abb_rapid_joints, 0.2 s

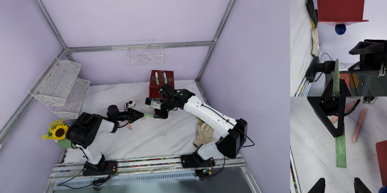R joints 37 83 80 -60 -18 -32, 241 -57 220, 14 49 -86, 96 -29 -1, 39. L joints -21 102 31 70 69 -91, 262 29 178, -1 -100 1, 2 1 100, 6. Camera -126 19 847, 63 -3 -78, -7 -100 -2
T_ROB_R: MoveAbsJ [36.9,83.4,80.0,-60.4,-17.7,-32.2], vmax, fine, tool0;
T_ROB_R: g_MoveTo 39.5;
T_ROB_L: MoveAbsJ [-21.2,101.6,31.1,70.2,68.9,-90.9], vmax, fine, tool0;
T_ROB_L: g_MoveTo 6.3;

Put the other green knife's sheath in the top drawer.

T_ROB_R: MoveAbsJ [37.0,84.0,80.1,-59.7,-17.7,-32.1], vmax, fine, tool0;
T_ROB_R: g_MoveTo 40.2;
T_ROB_L: g_MoveTo 0.0;
